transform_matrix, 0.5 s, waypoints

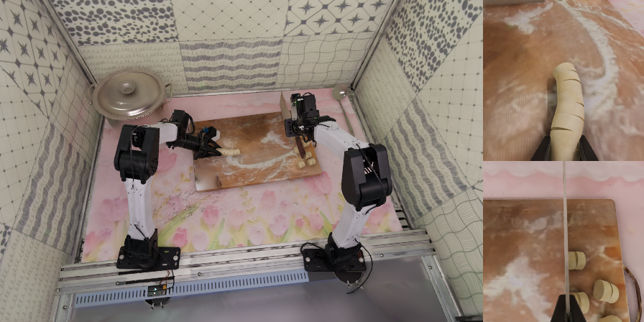R 472 -191 106, 62 10 -78, 18 -98 2, 3. L 398 97 35, 0 -88 -48, -100 0 0, 23. Camera -185 20 944, 51 -1 -86, 1 -100 2
right matrix: 0.768 0.177 0.615 0.472 0.150 -0.984 0.096 -0.191 0.622 0.019 -0.783 0.106; gripper: 0.003
left matrix: 0.004 -1.000 -0.004 0.398 -0.475 0.002 -0.880 0.097 0.880 0.005 -0.475 0.035; gripper: 0.023

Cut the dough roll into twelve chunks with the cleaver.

right matrix: 0.763 0.194 0.617 0.437 0.154 -0.981 0.117 -0.122 0.628 0.006 -0.778 0.163; gripper: 0.000
left matrix: 0.008 -1.000 0.001 0.398 -0.480 -0.005 -0.877 0.098 0.877 0.007 -0.480 0.035; gripper: 0.022
